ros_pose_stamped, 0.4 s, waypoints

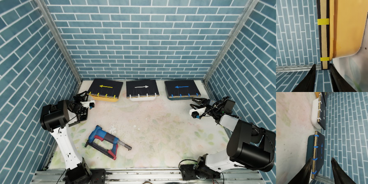R 364 -340 154, 76 58 -29, 32 6 95, 48. L 523 399 82, 93 -36 -3, -2 3 -100, 35. Camera -74 39 800, 64 -3 -77, -5 -100 1
right_pose: {position: {x: 0.3642, y: -0.3399, z: 0.1541}, orientation: {x: 0.407, y: 0.693, z: 0.552, w: 0.222}}
right_gripper: {position: 0.0481}
left_pose: {position: {x: 0.5232, y: 0.3995, z: 0.0815}, orientation: {x: -0.398, y: 0.597, z: -0.571, w: 0.400}}
left_gripper: {position: 0.0350}

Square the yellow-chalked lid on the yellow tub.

right_pose: {position: {x: 0.3641, y: -0.3398, z: 0.1540}, orientation: {x: 0.407, y: 0.693, z: 0.552, w: 0.222}}
right_gripper: {position: 0.0484}
left_pose: {position: {x: 0.5258, y: 0.3974, z: 0.0771}, orientation: {x: -0.406, y: 0.598, z: -0.566, w: 0.397}}
left_gripper: {position: 0.0000}
